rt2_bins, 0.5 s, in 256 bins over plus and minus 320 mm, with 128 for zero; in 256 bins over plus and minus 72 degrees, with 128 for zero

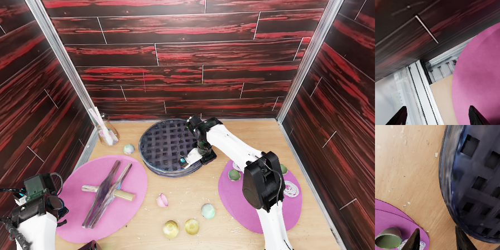R 379 -70 112, 13 2 -99, 86 49 12, 41. L 98 481 160, 0 65 -76, 87 -37 -31, 70. Camera -75 -27 796, 70 3 -71, 2 -100 -3

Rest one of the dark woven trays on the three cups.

0 128 136 128 130 126 132 146 128 128 128 128 128 128 65
